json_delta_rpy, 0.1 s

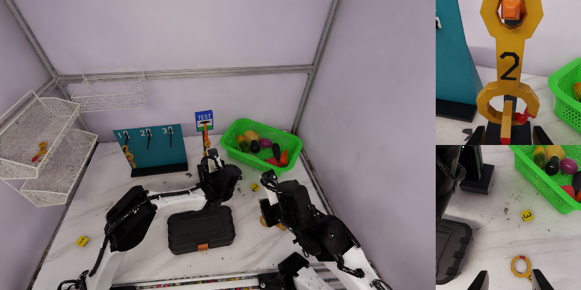R 189 -240 232, 74 16 -65, 30 -95 10, 38. L 414 -70 173, 96 22 -17, 23 -97 2, 39. Camera -126 -65 822, 69 -5 -72, -8 -100 -1

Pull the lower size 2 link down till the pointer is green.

{"right": {"grip": 0.42}, "left": {"position": {"x": 2.4, "y": 0.0, "z": -1.9}, "grip": 0.43}}
